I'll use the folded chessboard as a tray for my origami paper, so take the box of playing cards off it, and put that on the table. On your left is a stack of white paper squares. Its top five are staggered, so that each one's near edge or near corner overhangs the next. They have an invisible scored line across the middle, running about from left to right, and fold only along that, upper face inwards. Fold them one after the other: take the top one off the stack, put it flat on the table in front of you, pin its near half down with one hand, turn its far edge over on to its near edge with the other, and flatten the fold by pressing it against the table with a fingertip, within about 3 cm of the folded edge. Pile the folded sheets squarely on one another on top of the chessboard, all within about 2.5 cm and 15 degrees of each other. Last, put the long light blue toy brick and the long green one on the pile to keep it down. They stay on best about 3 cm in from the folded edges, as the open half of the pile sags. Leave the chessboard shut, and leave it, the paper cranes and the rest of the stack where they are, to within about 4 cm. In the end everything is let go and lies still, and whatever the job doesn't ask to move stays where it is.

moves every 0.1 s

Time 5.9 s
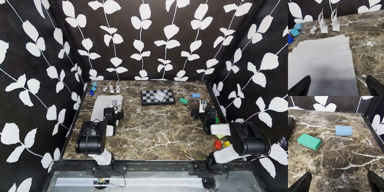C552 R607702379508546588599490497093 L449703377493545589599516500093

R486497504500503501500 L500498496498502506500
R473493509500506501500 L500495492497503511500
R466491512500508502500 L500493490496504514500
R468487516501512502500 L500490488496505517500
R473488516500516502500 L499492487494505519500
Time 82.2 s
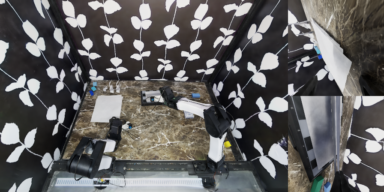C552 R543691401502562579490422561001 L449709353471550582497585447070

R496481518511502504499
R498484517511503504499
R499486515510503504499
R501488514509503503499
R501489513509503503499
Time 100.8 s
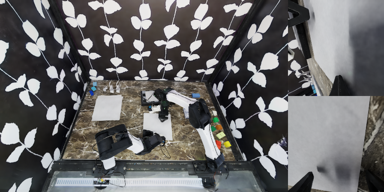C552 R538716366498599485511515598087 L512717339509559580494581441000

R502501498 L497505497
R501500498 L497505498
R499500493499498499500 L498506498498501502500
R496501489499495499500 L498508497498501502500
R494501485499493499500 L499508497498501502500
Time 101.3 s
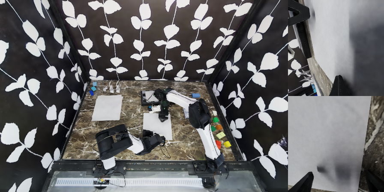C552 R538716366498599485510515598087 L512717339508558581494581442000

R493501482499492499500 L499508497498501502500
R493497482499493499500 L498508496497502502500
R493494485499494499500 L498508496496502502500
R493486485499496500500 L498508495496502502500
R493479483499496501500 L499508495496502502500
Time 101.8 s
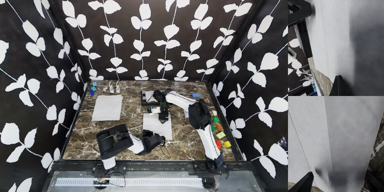C552 R538716362502599483506517598087 L511717339508558581495582443000

R493471483500497501500 L499508495496502502500
R493462485502498502500 L499508495496502502500
R492455485504498503500 L499508495496502502500
R491451483505499504500 L499508495496502502500
R490453481506499504488 L499508495496502502500
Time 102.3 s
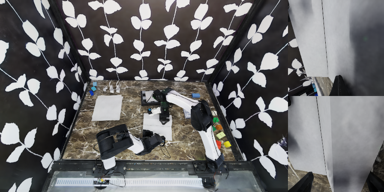C552 R538708356503598481505519598085 L511717339508558581495582443000

R491459482508499503488 L499508495496502502500
R493465488510500503464 L499508495496502502500
R494469495513500503470 L499508495496502502500
R494472501513500503462 L499508496496502502500
R494474504512500503478 L498508496496502502500
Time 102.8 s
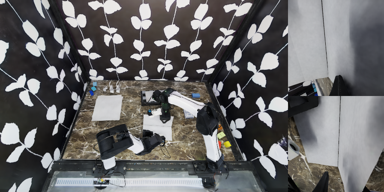C552 R538700350503599484504516599031 L511717339508558581495582443000

R492476506514500503478 L499508495496502502500
R493477506517500503489 L499508495496502502500
R492476497517500503494 L499508495496502502500
R491474491516500504500 L499508495496502502500
R489477488515500505500 L499508495496502502500
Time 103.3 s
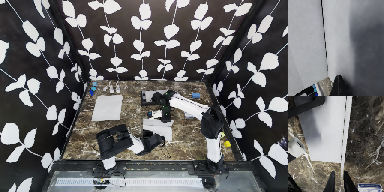C552 R539698346506599491503509600015 L511717339508558581495582443000

R489481487514501505500 L499508495496502502500
R490485495513501505494 L499501495496502502500
R489486503513501506494 L500493495496502502500
R489485510512502506488 L501487495496502502500
R490485510512501506491 L503480495497502501500
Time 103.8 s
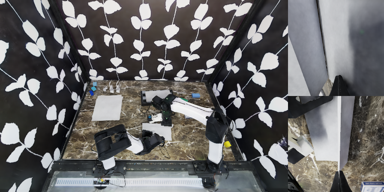C552 R538697340506600495503504600001 L510717338506560580492580441000

R490487509512500506500 L492477498
R490490507512500506500 L480475501
R490493506510500505500 L471473503502500495500
R491498506509501504499 L467473506503500495500
R492500506508500504499 L469473507504501495500
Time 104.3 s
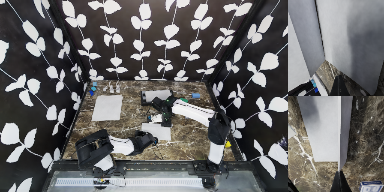C552 R538698340505600501503499600001 L497714335505565576489576436000

R493500506508500504499 L470473507505502495500
R492498504512500504499 L470475510500500495500
R491495502516500505499 L469476512495498495500
R490494500518500505499 L469478514491497495500
R489493501519500505499 L469480512489498495500
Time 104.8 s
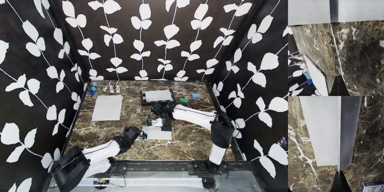C552 R538701337506600507501493600001 L480711337501570571496571430000

R488493504519501505499 L471478512489499494500
R489494504519502505499 L473475514490500494500
R489498502524502505499 L493476516488499493500
R490501499529502505499 L512478519486499493500
R489503497532502505499 L525480522485497493500
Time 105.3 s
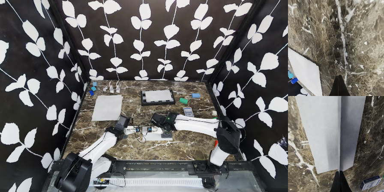C552 R539706331508596528498472596001 L469709340497587549506549413000

R487502499534502506499 L524481523485493492500
R485499507532503508499 L532483517490492493500
R487498509528504508499 L541486512494493494500
R491499510524504506499 L548489507496494494500
R493497510518503505499 L535488509500494495500
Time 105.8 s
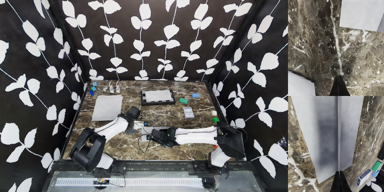C552 R537709328505585553498447585001 L480710342497595531511531406000

R493500507517503505499 L535486513502493495500
R493503505517502504499 L540486513502493494500
R493507502519502504499 L549488514501493494500
R493506502514502504499 L538487514503494494500
R494505502509502504499 L536487514502494494500
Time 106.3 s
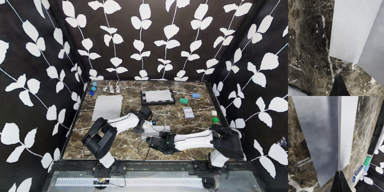C552 R537710329505572569499431572001 L494712341496597523517523404000

R494503502504502504499 L535487512502494495500
R495503501502501503499 L539487514501495495500
R495503500501501503499 L538487512502496494500
R495503500501500503499 L531487511502496494500
R495503499500500503499 L522486511503497495500
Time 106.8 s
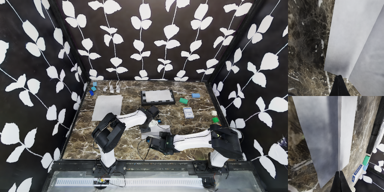C552 R537711330505570571499429570001 L504713342496598518522518404000

R495503498500500503499 L518490510503498496500
R495502499 L515493510502499498500
R496502499499500503499 L515495511
R496502498498500503499 L515495512502500498500
R497502498498500502499 L515494512502500498500
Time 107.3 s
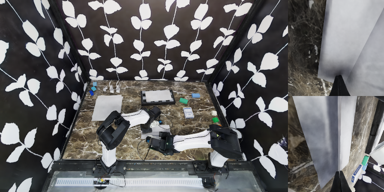C552 R536711330505569572500428569001 L505716341492599513523514404000

R497502498 L515493512502500498500
R498502498 L515493512503500497500
R498502498 L513491511504500497500
R498502498 L513490511505500496500
R498502498 L513490511505501496500
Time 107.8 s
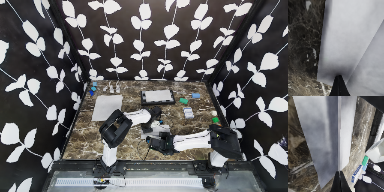C552 R536711330505569572500428569001 L505717341491599511523513404000

R498502498 L513490511505501496500
R498502498 L513490511505501496500
R498502498 L513490511505501496500
R498502498 L511491511505501496500
R498502498 L508492510504500497500
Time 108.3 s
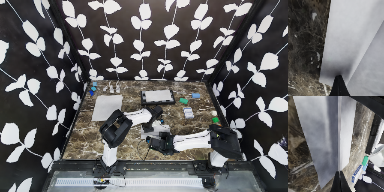C552 R536711330505569572500428569001 L508716342493599513523514404000

R498502498 L505495507503500498500
R498502498 L503496505
R498502498 L501498502
R498502498
R498502498
R498502498
R498502498
R499502498
R498502498
R498502498
R499502498
R499502498 L499504502499500501500
R499502498 L499508503498500502500
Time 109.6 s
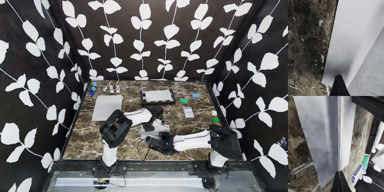C552 R536711330504569572501428569001 L509715344494599514523515404000

R499502498 L500511504497500502500
R499502498 L500511503497500502500
R499502498 L498513501496500503500
R499502498 L498513502496500503500
R499502498 L498514503496500503500
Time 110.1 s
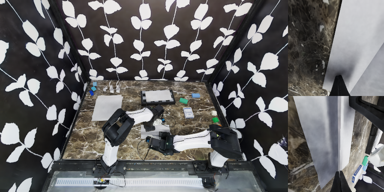C552 R536711330504569572501428569001 L510717345493599513523515404000

R499502498 L497516502496500503500
R499502498 L495516500495500503500
R499502498 L494515498495500503500
R499501498 L494514498496500503500
R499501498 L494514498496500503500
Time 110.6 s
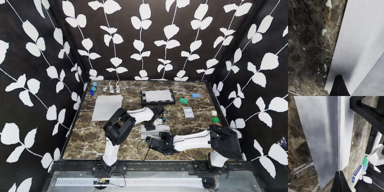C552 R536711330504569572501428569001 L511717346493599513522514404000

R499501498 L494514497496500503500
R499501498 L494514497496500503500
R499501498 L494513497496499503500
R499501498 L494513497497499503500
R499501498 L494513497497499503500
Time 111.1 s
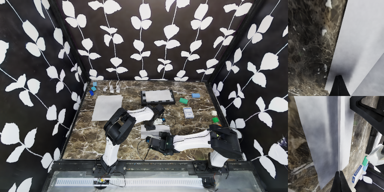C552 R536711330504569572501428569001 L511717346493599512522514403000

R499501498 L494513497497499503500
R499501498 L494513497496499503500
R499501498 L494502497496499503500
R499501498 L494490497497499503500
R499501498 L482482498499499502500
R499501498 L471474498501500502500
R499501498 L459473500504500501500
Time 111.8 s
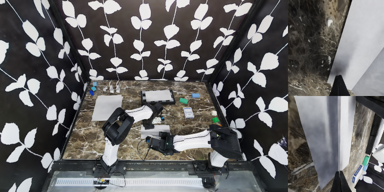C552 R536711330504569572501428569001 L507714347492599512523514404000

R499501498 L452475499506500501500
R499501498 L450481498506501502500
R500501498 L464489499504502502500
R508489501 L467490502506503501500
R517477503500499500499 L466489503507503500500
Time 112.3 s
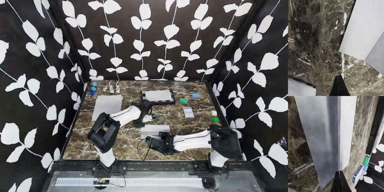C552 R536710329503571571502429570001 L491707347491598518524520405000

R525466506 L458488502508502500500
R526467508504499497499 L468488503507502500500
R529460516508499494499 L474490505510504501514
R533457521511499491499 L476493506511505501510
R538450525512499490499 L472494505513505501507
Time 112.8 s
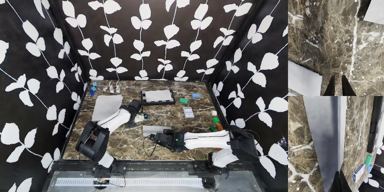C552 R540703329497575566506434575001 L479704348491596526523528407012

R535448532514499490499 L473493509516505502513
R532451538515498489499 L478493512519506502514
R528455540515498488499 L483494514519507502508
R521457545515498489499 L484494515520506502515
R514455548516498490499 L485492516521506502515
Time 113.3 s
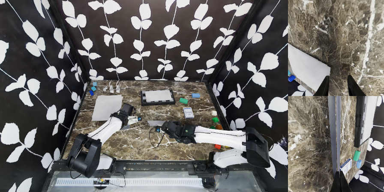C552 R549692340498572570503430572001 L468704350490589545516546413034

R509453553517498492499 L485492516521506502508
R507457543516498493499 L489491515517505501500
R507461544515499493499 L490490516517505501515
R507464546514499492499 L489490516519505501515
R508463554515501492499 L486492514520506501509
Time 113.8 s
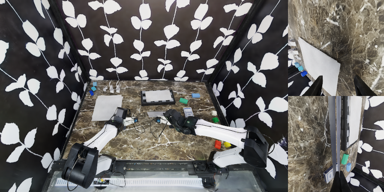C552 R548685355496567574500426567001 L462704353490579560511561422052

R508465543514501493499 L491492512517505501500
R506468543513501493499 L494490515517506500515
R506470546512501493499 L495489516518506500515
R507471555513503493499 L490491514520506500508
R509472544512503493499 L494490512517506499500
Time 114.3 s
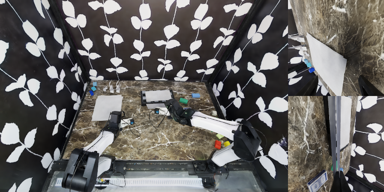C552 R547683370494564577498423564001 L456705355490569571506572431067

R507474542512503493499 L498491512516506499500
R506475545511503493499 L500493513516506499500
R506477554511504494499 L498498511516506499500
R509478545510505493499 L498500508512504499500
R509479544510505493499 L500501508512504499500
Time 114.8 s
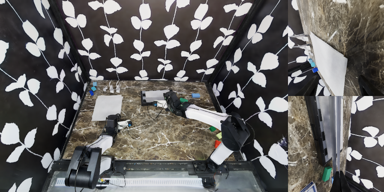C552 R544683384493562578497421562001 L453708356492561579503579439067

R508479545510504493499 L502501509513504499500
R508480553510505493499 L500507507512504499500
R512480544510506493499 L501503506511503499500
R512485540509505493499 L502495506510503499500
R512488536509505493499 L503496501506503499500
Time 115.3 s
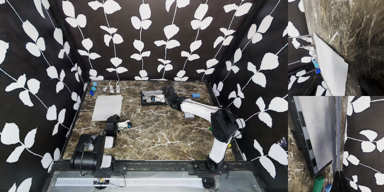C552 R541685397492560579497420560001 L453711359494554584501584446067

R511490537509505493499 L503496499504502499500
R514488530509506493499 L503496499503502499500
R515489522509506493499 L503497499503502499500
R515488516509506493499 L502497499503501499500
R515490515509507493499 L502497500
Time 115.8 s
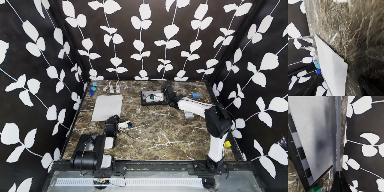C552 R540688403491559580496420559001 L453711358495553585501585447067

R517494513508507492499 L501497501
R519496512507507492499 L501497501
R520497510506507492499
R520498509506508492499
R521499509506508491499
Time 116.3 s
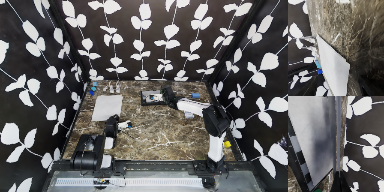C552 R539691404490558581497418558001 L453710358495551586501586449067

R521498509506508491499
R521495509506508491499
R521491509506508491499
R521489509506508491499
R521489508506508491499
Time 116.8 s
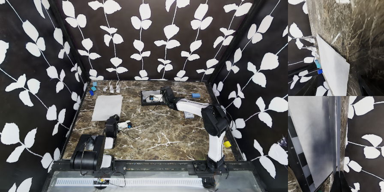C552 R539693405490558581497418558001 L453710358495551586501586449067

R522490508506508491499
R521490508505508492499
R519491507504507493499
R514493504503506495499
R509493502503505496499
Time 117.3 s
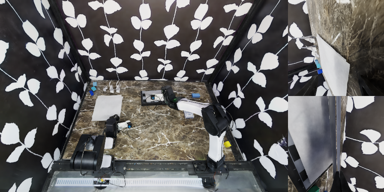C552 R543692406497555583494417555001 L453710358495551586501586449067

R505494501502504498499
R503495501
R500496500
R498496500
R498497500
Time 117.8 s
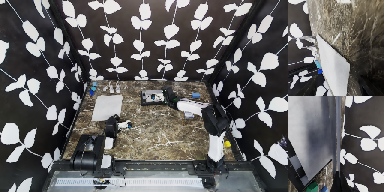C552 R545691407501554584494416554001 L453710358495551586501586449067

R498497500
R498497500
R498497500
R499498500
R499498500
hold
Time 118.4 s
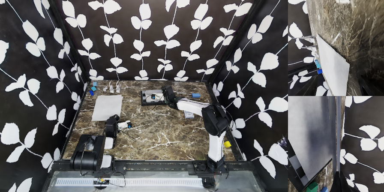C552 R545691407501554584494416554001 L453710358495551586501586449067

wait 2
R499505500 L500504501
R499511500 L500508502500501500500
R499517500 L499508507
R500523499 L500504511
R500525498 L500504508
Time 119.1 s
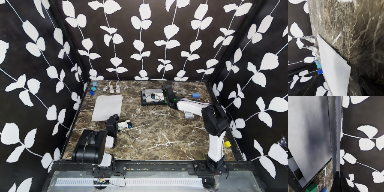C552 R544690408500553585496415552001 L453711360495550587502587450067

R501530495 L501505508
R501531494 L501505508
R501531493 L501505509
R501528494 L500505508
R501527495 L500504508497501500500
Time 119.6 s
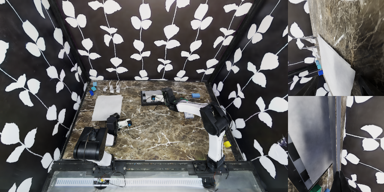C552 R545694407500553585496415553001 L453711362495550587502587450067

R500527494 L500502508
R500528494 L501501508497502500500
R500529494 L501500508
R500526494 L501500506
R500523495 L501500505
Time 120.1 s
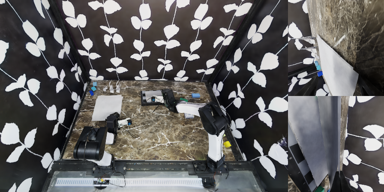C552 R545697406500553585496415552001 L453711364495551586502586449067

R500520495 L501500505
R500520495 L501500504
R500521495498499498499 L501500504
R500521495498499498499 L501500504
R500519495497499498499 L501500503
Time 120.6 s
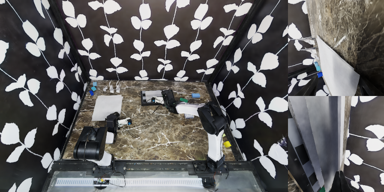C552 R545699406500553585496415553001 L453711364496552585502585448067

R499511497 L500500502
R499503498
R499502498
R499502498
R500502499
R501502499
R501502499
R501502499
R501502499
R501502499
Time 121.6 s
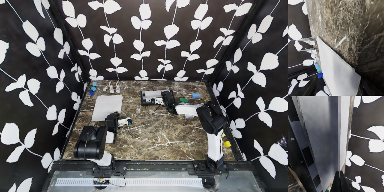C552 R545702405500554584496416553001 L453711365497552585501585448067

R501502499
R501502499
R501502499
R501502499
R501502499
R501502499
R501502499
R501502499
R501502499500500499514 L500500500500499500486
R501501499500500499511 L500500500501499500486
R501501500500500500508 L500500500501499500491
R498495503
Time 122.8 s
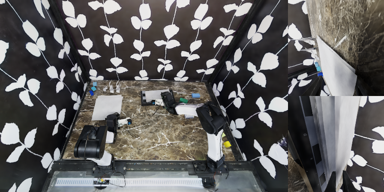C552 R546704404501556583492418556012 L453711365496552586501586448053

R497492505503501503500
R498492505503501503500
R498488500503501503500 L500501498499500500481
R498484496503501503500 L500501498499500500481
R499474485503501503500 L500501498499500500472
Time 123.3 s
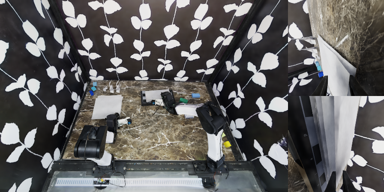C552 R546704403500556583492418556012 L453710365496551586501586449031

R501463475503501502500 L501501498499500500481
R502452469503501503500 L500498499499500500474
R503446468502502503500 L500495500499500500483
R505459476501503502500 L501494501
R507471474493504502500 L501488503
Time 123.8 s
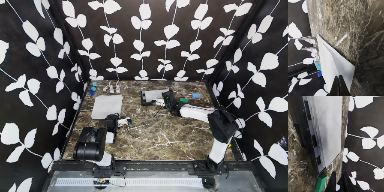C552 R544690393497555583494417555012 L452710364495552585501585448001

R509480471485505502500 L501482504
R508482470480506502505 L503468505
R504477472480505505505 L506456506
R503480474482504505500 L507459504
R505491472481504504518 L507462500
